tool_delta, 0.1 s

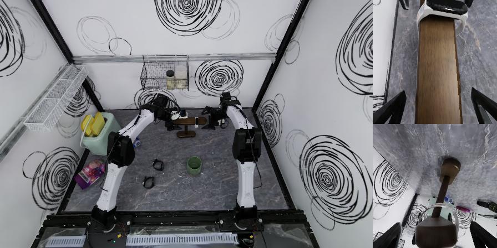R 98 734 647, -72 67 20, 2 31 -95, 91. L -46 743 648, 64 72 26, 2 32 -95, 87. Camera 882, 0 76 65, 100 0 0

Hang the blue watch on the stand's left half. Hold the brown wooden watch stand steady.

R500500500500500500501 L509502460500500499501
